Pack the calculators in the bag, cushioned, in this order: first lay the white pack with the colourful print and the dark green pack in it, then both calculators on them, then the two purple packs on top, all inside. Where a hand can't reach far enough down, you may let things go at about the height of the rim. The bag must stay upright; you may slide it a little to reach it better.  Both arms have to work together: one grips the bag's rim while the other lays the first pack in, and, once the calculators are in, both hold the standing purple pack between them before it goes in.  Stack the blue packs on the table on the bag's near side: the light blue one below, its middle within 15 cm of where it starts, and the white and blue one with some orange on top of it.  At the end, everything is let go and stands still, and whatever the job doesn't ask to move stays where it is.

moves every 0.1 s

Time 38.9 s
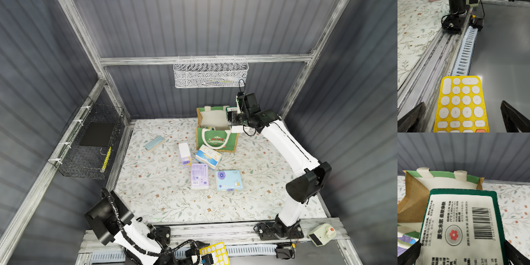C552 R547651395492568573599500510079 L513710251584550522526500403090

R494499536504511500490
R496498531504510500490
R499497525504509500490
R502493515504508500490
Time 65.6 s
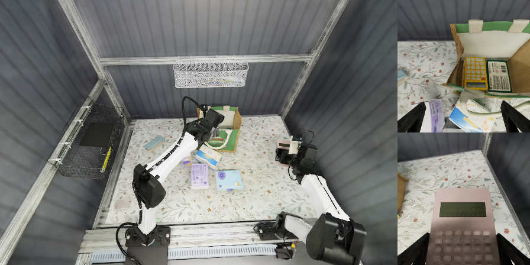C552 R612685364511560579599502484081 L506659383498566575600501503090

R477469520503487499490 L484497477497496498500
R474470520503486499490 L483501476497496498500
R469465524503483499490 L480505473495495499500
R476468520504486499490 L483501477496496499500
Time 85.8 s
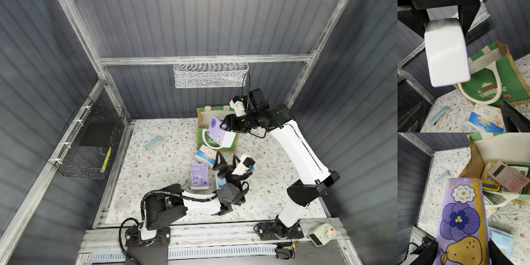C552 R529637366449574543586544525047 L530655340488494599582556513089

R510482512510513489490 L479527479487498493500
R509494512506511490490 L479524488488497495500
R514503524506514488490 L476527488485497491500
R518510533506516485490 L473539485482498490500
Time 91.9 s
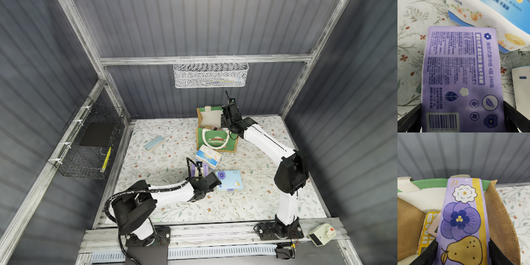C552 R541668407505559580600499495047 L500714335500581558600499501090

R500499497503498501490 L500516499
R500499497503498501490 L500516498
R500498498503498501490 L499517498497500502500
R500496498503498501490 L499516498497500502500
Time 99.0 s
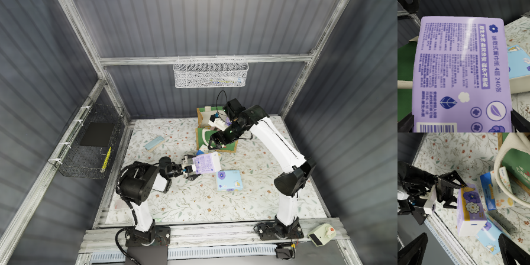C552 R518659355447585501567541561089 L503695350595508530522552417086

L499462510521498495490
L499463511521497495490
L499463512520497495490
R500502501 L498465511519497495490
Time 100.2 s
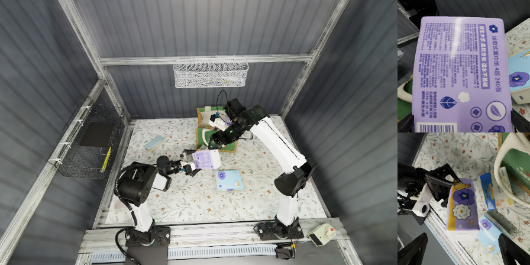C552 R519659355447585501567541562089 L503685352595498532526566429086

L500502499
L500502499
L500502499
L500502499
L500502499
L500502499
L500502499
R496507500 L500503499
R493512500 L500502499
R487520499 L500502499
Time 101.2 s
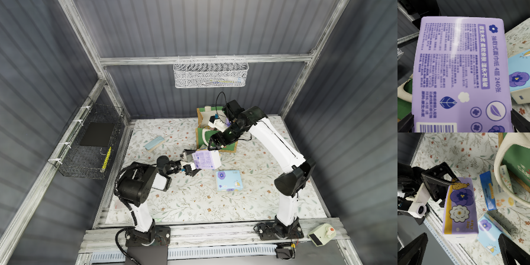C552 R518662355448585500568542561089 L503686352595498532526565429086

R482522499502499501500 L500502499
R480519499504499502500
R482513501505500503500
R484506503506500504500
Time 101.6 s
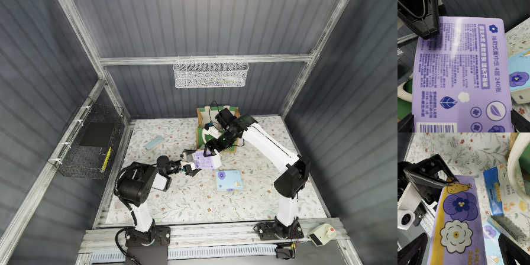C552 R513672354449586497567542561089 L503686352595498532526565429086

R489498503506501504500
R491497503505501504500
R492497501504500503500
R492499500503500503500
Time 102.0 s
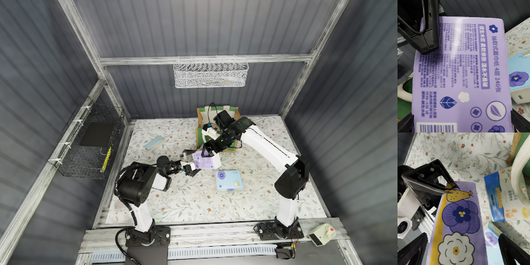C552 R511674355447585500566541562089 L503686352595498532526565428086

R492500499503500502500
R492502498
R492501498503500502500
R493500499503500502500
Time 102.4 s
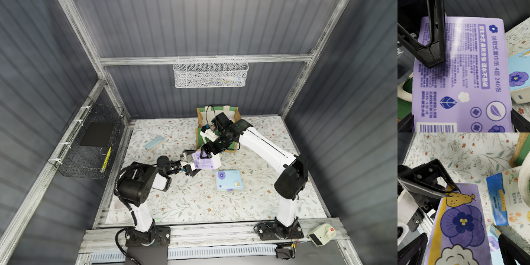C552 R509677354447585500566541563089 L503686352595498532526565428086

R495497500502500502500
R497494500503500502500
R497493499502500501460
R498494499502500501460
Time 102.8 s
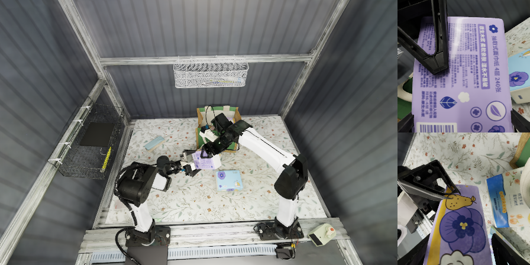C552 R508678354447585500566541563062 L503686352595498532526565428086

R498494499502500501464
R498494499502500501482
R498494499502500501488
R498494499502500501489
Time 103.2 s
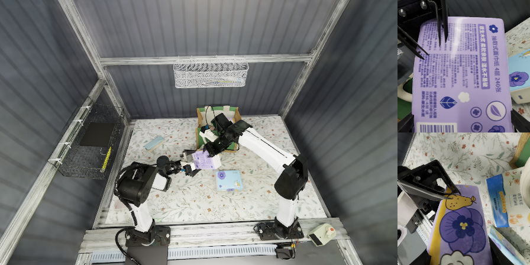C552 R508677354447585501566541563047 L503686352595498532526565429086

R498494499501500501489
R498495499
R498496499 L500502500
R499496500 L500502500
R499496500 L500502500
R498496500 L500502500
R498497500 L500502500
R499497500 L500502500
R499497500
R499497500
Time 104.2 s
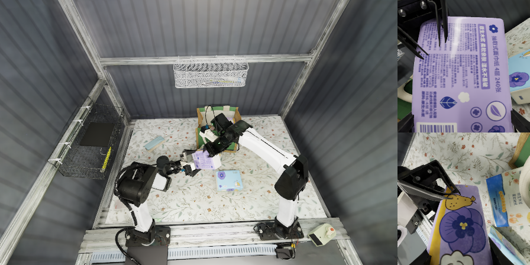C552 R508677354447585501567540563047 L503685352595498532526566429086

R499497500 L500502500
R499497500 L500502500
R499497500 L500502500
R499497500 L500502500
R499497500
R499497500 L500502500499500500514
R499497500 L500502501499500500505
R499497500 L500502501499500500505
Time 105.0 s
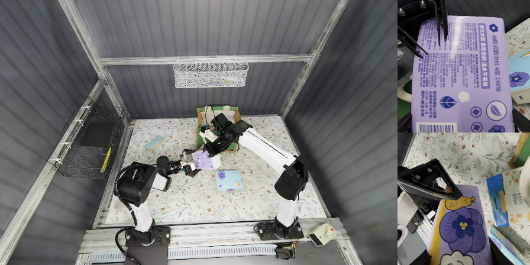C552 R508677354447585501567541562047 L503685352595498532526566429090

R499497500
R499497500
R499497500
R501496500 L493502498
R503496501 L486502496
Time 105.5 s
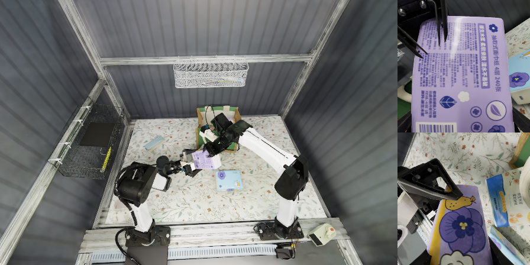C552 R508677354447585501566541563047 L502685352595497532526566429092

R506495501 L474503493
R509495502 L465505489
R513495503 L460505488
R520497507502503496490 L459507487
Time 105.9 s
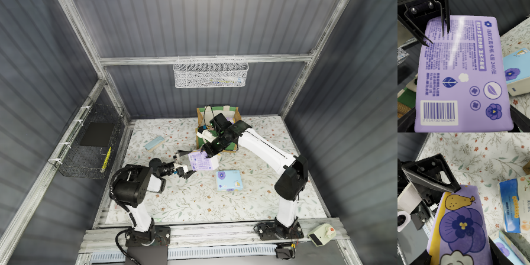C552 R504674351440580496559547566047 L494684349595496531525567430092

R526498510502506494490 L470508491498499502500
R531499512502507492490 L481508495497499502500
R534490512505512491490 L491506497497499501500
R534481512508515490490 L494505498
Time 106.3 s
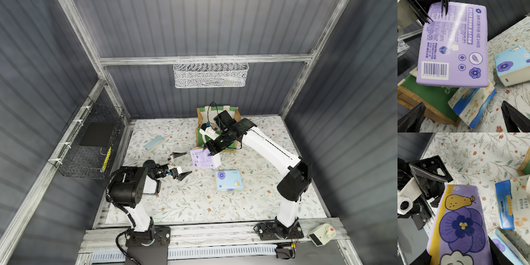C552 R509669353439580502561545566047 L487687348594499533526563427091

R527476505509516490490 L498498498
R521477502509518490490 L499496498505501500500
R519490504506517489490 L499496498505501500500
R520491508506519489490 L500496498504500500500
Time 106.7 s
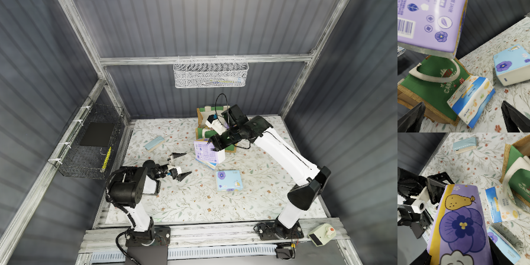C552 R512654352440578518567537564047 L487687348595499533526563427091

R521489514507521489490 L500497499504500500500
R519494514505520489490 L500498500
R520489518507521490490 L500498501
R521486521508522490490
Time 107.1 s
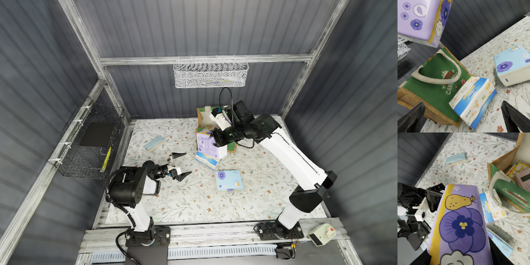C552 R515643354444576533575530558047 L487686347595498532526565429091

R520493521507520490490
R518494528508522489490
R518498535508524488490
R515505533505521488490
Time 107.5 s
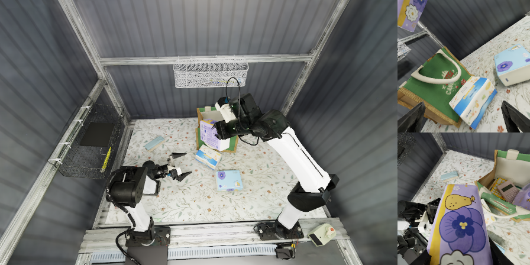C552 R518630358448569550582525551047 L487686347595498532526565429091

R513512541505522488490
R513518546505523487490
R511521554507525487490
R510522558508525488490
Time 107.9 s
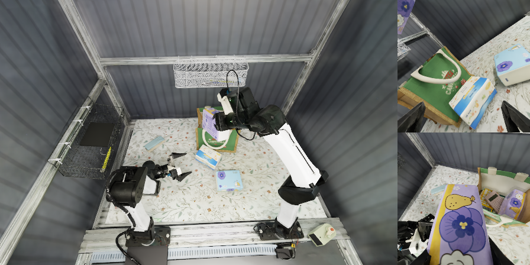C552 R519626367458566563590518541047 L487686347595498533526565429091

R509525560509525489490
R508526562510525490490
R507528563511525491490
R506528564512525492490
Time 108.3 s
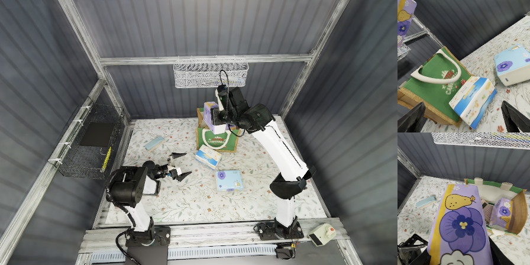C552 R518629379471561574595511529047 L487686347595498533526565429091

R505530563513525493490
R506534563512525493490
R507533550508521493490
R507535547507520493490
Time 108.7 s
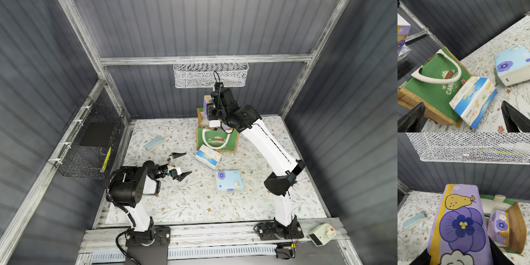C552 R516632391481553583598507518047 L487686347595498532526566429091

R508535543507520493490
R509536542507520494490
R509536536504517494490
R509537533503516493490
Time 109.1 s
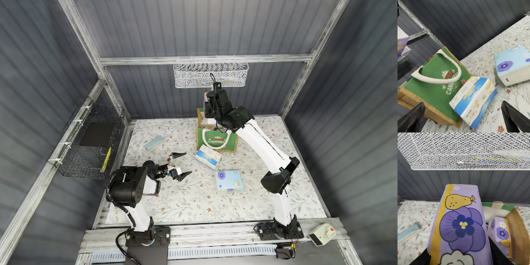C552 R516634397487547587599506511047 L487686347595498532526565429091

R509536530503516494490
R509535529503515494490
R509537527502515493490
R509538526501514493490
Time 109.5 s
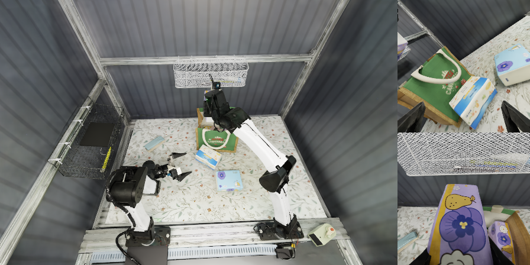C552 R515634401491543590600507507047 L487686347595498533526565429091

R510539526500514493490
R510539525500514493490
R510537524500514493490
R511534521500513494490
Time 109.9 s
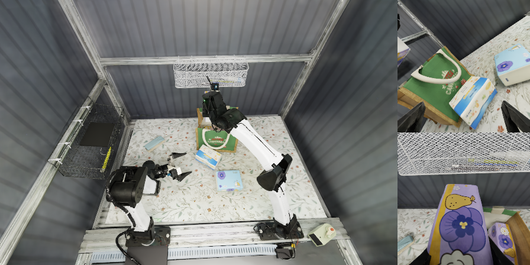C552 R515638404494543590600505505047 L487686347595498533526565429091

R511530518500512494490
R512526516500512495490
R512526515500511495490
R512526515500511494490
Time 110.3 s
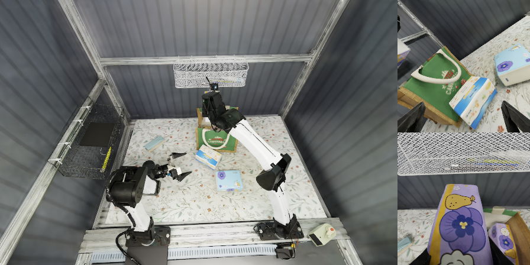C552 R515638405495542591600505504047 L487686347595498533526565429091

R512527515500511494490
R511527513499510494490
R509524509498508495490
R507513504499506496490
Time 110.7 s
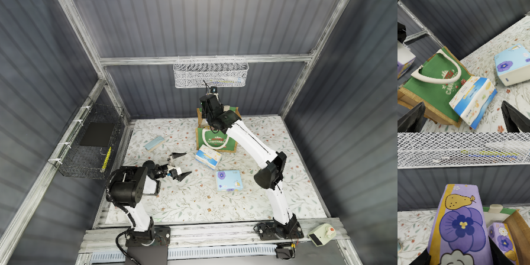C552 R516646408502543590600501497047 L487686347595498533526565429091

R506500500501504499490
R504494498
R502495498
R501494498
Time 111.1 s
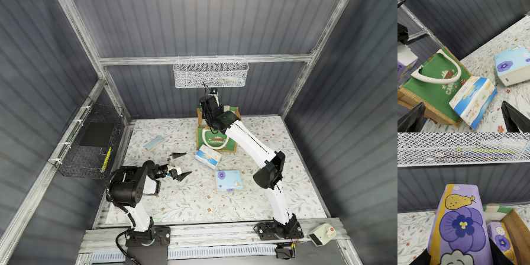C552 R518646409506543590600500493047 L487686347595498533526565429091

R500494498
R500495498
R500495498
R500495498
R500494498
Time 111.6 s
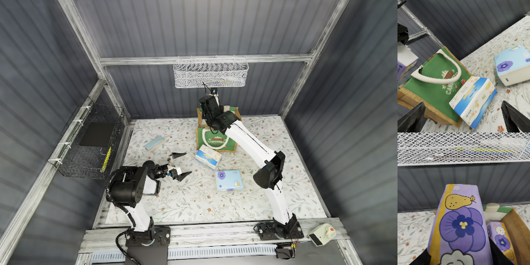C552 R518647409506543590600499493047 L487686347595498532526565429091

R500494498
R503494500 L493499500500498500500
R505495501 L486498501500496500500
R504507501 L475496502499493500500
R502520502 L469495500499492500500
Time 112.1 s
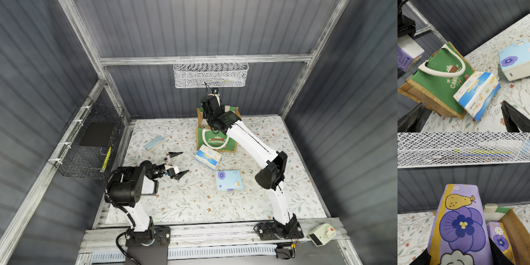C552 R519647408507543590600500493047 L482686350592498538530565430091

R500529503 L466493497500492500500
R496530504 L466493496500492500500
R495525505502498501490 L469494496499493500500
R496517505503498502490 L474495495499494500500
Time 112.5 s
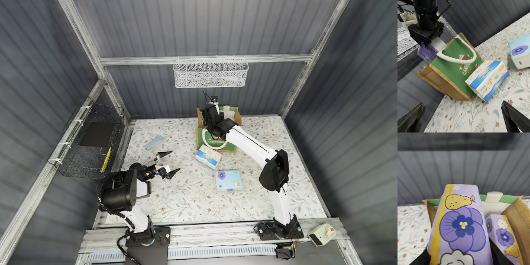C552 R520660408508545589600497493047 L470684351587498549538566435091

R496509504504499503490 L480496495499496500500
R497501503504499503490 L489498493
R497499503503499502490 L491498494498499499500
R498500503503499502490 L492498494498498499500
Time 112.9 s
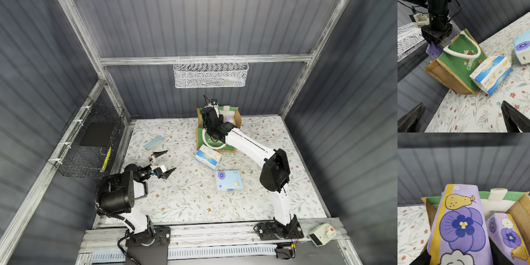C552 R519663409507543590600499493047 L465683351585498552540566437091

R498503502 L491497494
R499507501 L492497494499498499500
R499506501 L492497495
R499505501 L492497495499498500500
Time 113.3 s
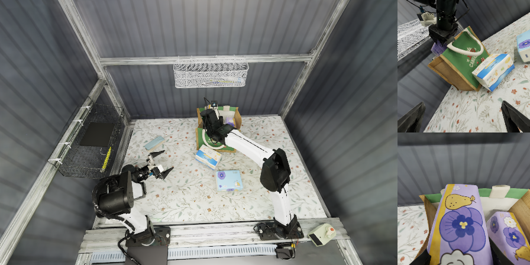C552 R519666409507543590600500493047 L461683351584498555542565437091

R499504501 L492497495
R499501501 L496497495
L499499495
R499498501 L501499495
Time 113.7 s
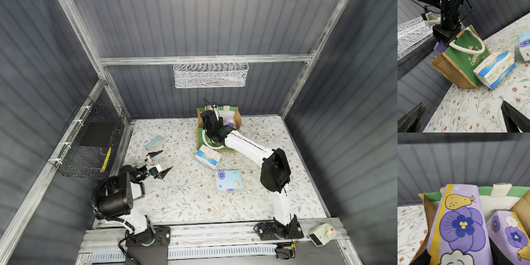C552 R519667409507542590600500493047 L460683351583499556543565437091

R499498501500499500540 L501499495
R500499501500499499540 L501498496
R500500500499499499529 L500498496
R500503500499499499506 L500499496
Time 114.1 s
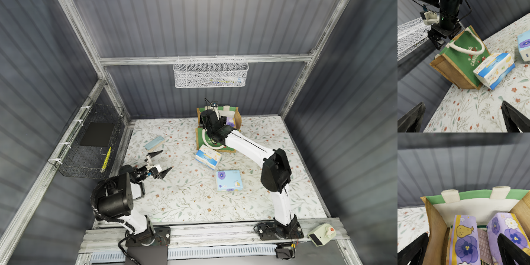C552 R519665409506541591600501493088 L460682351583499556543565437091

R499505500 L500500497
R499505500 L501501498
R499505500
R499505500
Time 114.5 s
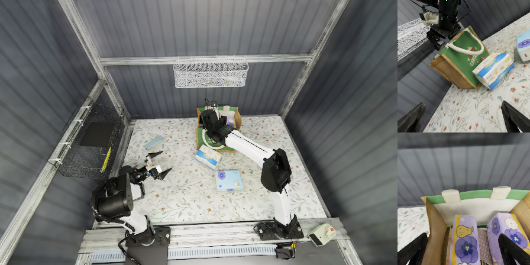C552 R519665409506541591600501493089 L460682350583499555543565437091

R500504500
R500504500
R500504500
R500504500
R500504500
R500504500
R500503500
R500503500
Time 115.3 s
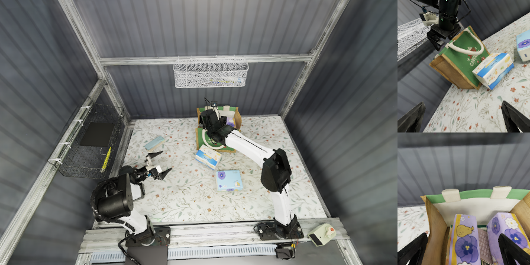C552 R519666409505542591600501494089 L460682350583499555543565437091

R500503500
R500502501
R500502501
R500502501
R499502500
R499502500
R499502500
R499502500
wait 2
R499488497499499499500
R499475494499498499500
R497470482499493499500
